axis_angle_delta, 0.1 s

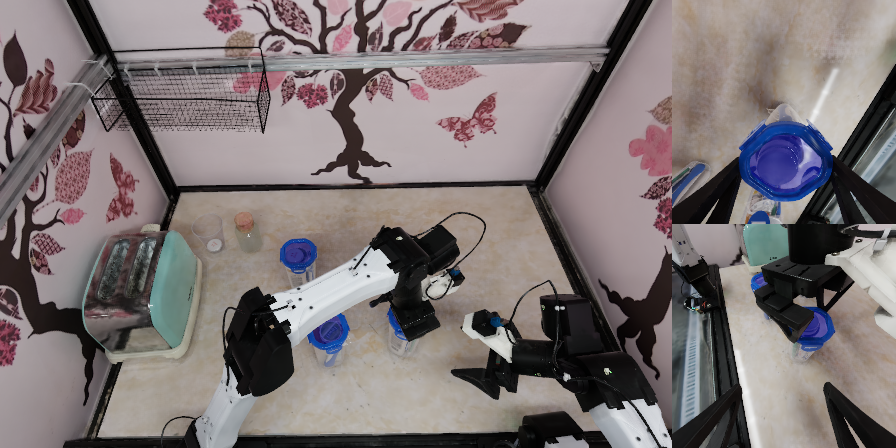R 145 -168 185, 33 75 -57, 92 -40 1, 83. L 232 -84 157, 6 -18 -98, -94 -35 1, 86. Camera -125 51 882, 64 1 -77, -1 -100 -2

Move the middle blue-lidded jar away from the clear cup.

right position: 1.1 0.4 -0.2; rotation: 0.92 -0.38 0.11 4.3; gripper: 8.2
left position: 0.0 0.0 -0.9; rotation: -0.18 -0.45 -0.88 0.6; gripper: 7.6
